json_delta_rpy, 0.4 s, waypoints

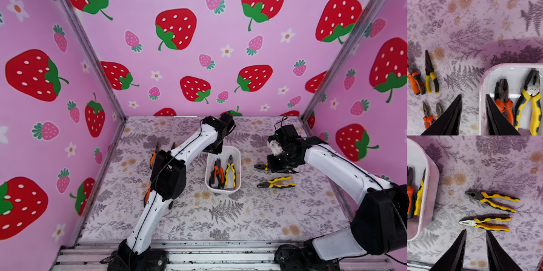R 328 -240 121, 26 5 -96, 16 -99 0, 37. L 437 45 98, 28 19 -94, -14 -96 -23, 39. Camera -49 63 797, 64 0 -77, -1 -100 -1

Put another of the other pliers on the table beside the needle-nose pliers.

{"right": {"position": {"x": 0.1, "y": -0.4, "z": 0.5}, "rotation": {"roll": 0.0, "pitch": 0.1, "yaw": -0.2}}, "left": {"position": {"x": -31.3, "y": -63.9, "z": -10.7}, "rotation": {"roll": -1.0, "pitch": -2.4, "yaw": 2.4}, "grip": 0.43}}
